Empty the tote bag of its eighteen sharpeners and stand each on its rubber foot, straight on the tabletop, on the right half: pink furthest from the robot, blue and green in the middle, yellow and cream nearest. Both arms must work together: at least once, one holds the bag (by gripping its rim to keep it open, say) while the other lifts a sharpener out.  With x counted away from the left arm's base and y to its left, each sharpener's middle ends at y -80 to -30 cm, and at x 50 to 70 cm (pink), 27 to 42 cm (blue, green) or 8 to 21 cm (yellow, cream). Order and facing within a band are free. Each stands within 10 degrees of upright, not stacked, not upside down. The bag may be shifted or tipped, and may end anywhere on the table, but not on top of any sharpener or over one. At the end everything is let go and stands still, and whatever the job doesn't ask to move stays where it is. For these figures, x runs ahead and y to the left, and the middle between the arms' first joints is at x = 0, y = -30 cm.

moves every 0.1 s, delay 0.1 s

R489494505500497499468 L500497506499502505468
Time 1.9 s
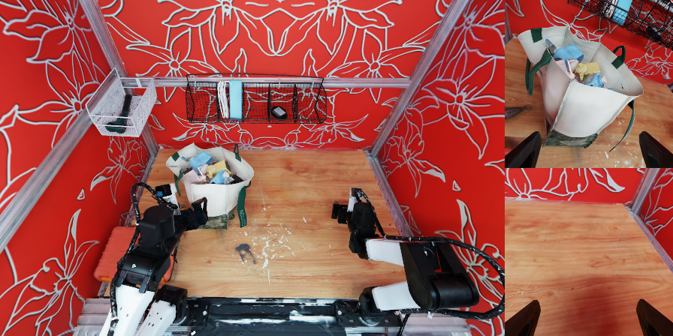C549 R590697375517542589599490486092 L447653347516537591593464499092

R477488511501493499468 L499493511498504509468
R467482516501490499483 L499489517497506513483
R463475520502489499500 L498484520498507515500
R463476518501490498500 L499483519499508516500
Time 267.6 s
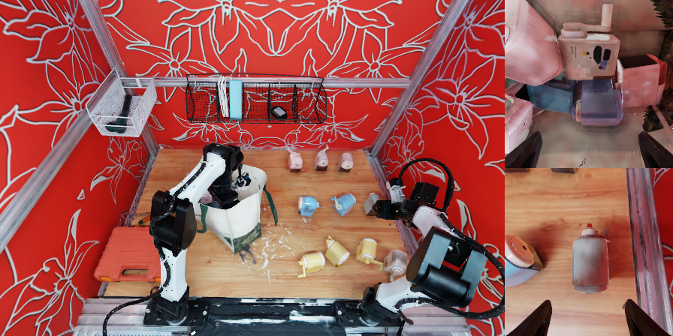C549 R621695369499580560600503499069 L466686362491599489561496421091

R500474499504499499500
R499476500504499499500
R499479500503499499500
R500482501503498499500
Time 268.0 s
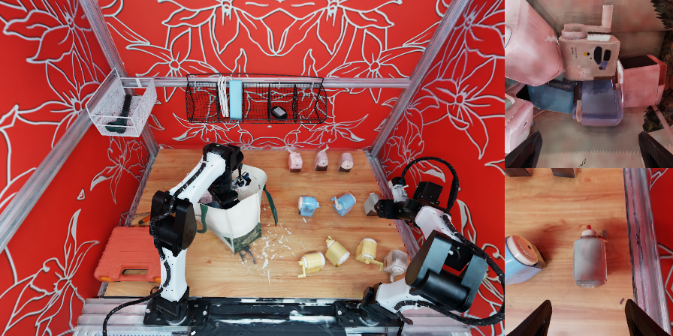C549 R622692368499580560600502499069 L466686362491599489561497421091

R500483502504498499500
R500484503504499499500
R500484503504499499500
R500484503504499499500
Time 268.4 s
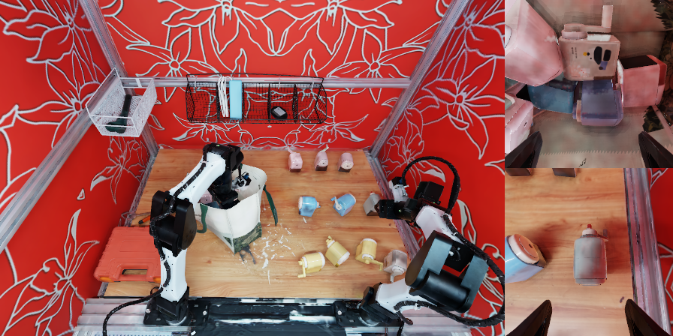C549 R622692367498580560600503499069 L466686362492599489561497421091

R500485503504499499500
R500490503
R500496501
hold
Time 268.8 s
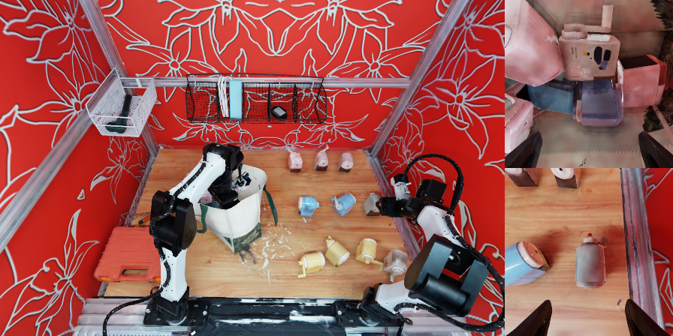C549 R621688368499577563600502500069 L466686362492599489561497421091

hold
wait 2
L501501500501496501500
L502502500501491503500
L501505499501489503500
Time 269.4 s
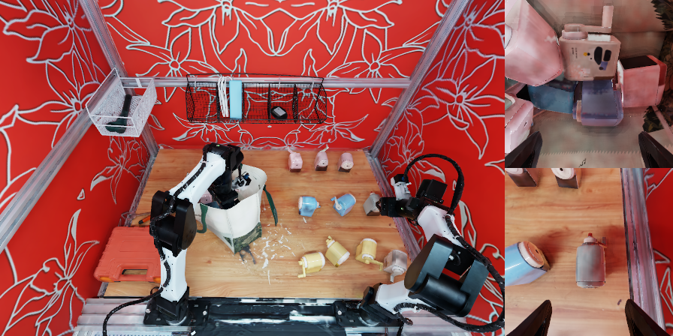C549 R621688368498578563600502500069 L466686362491599489562497421091

L500509497501488503500
L499513493500491503500
L497518489499494502500
L495521486499497502500
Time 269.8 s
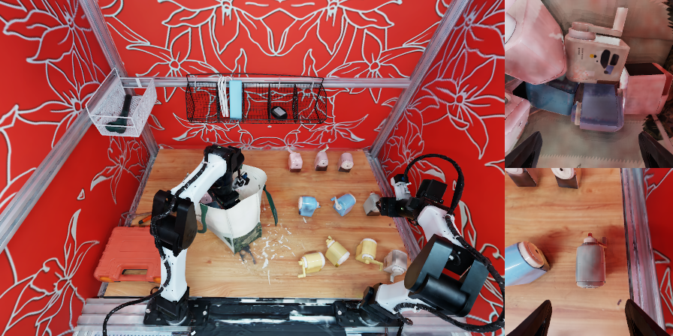C549 R621688368498578563600502500069 L466689362490599489569499427091

L495520487
L497511490503499499500
L497506494505499499500
L498504496505499498500
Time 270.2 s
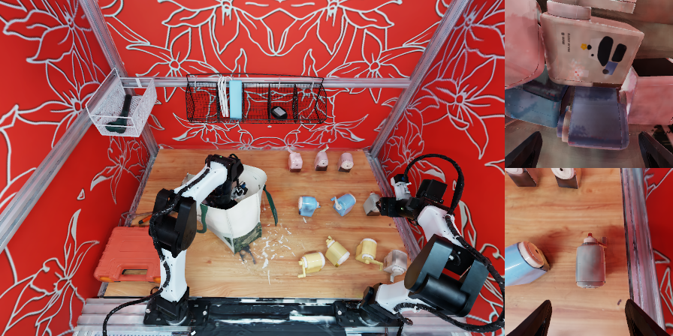C549 R621688368498578563600502500069 L464697358488598484570497428091

L497505495504499499500
L496505495503499499500
L497501496503499499500
L497500496503499499500
